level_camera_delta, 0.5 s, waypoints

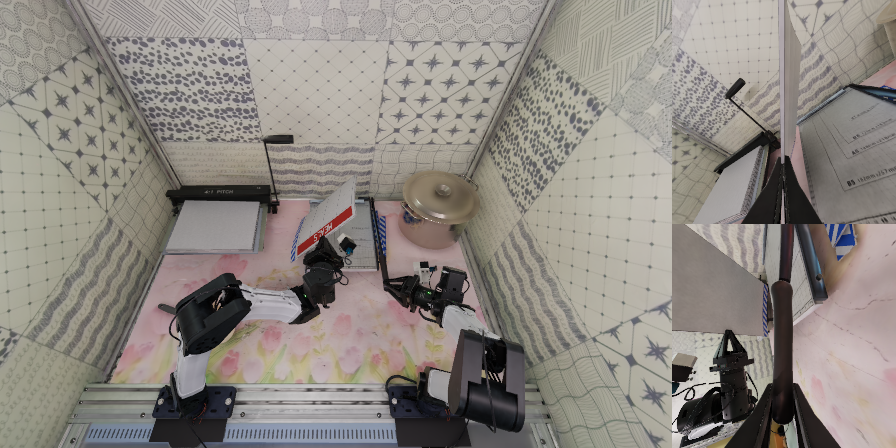R 167 774 402, -80 33 50, 28 94 -18, 22. L -29 693 508, -5 1 100, 74 68 3, 2. Camera 888, 1 77 64, 100 -1 0

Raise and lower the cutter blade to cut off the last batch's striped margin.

R500417524478504513496 L502471512502502443498
